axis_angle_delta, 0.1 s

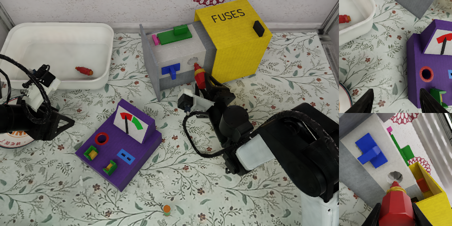R 447 -96 108, 95 31 0, 16 -49 86, 38. L 327 274 129, 42 -50 -76, -58 -79 20, 61. Camera 15 5 708, 49 -1 -87, -1 -100 0

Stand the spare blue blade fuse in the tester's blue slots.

right position: -0.1 -0.1 -0.2; rotation: -0.23 0.95 -0.20 0.3; gripper: 0.0
left position: 1.3 4.4 -1.6; rotation: 0.28 0.30 0.91 16.5; gripper: 6.2
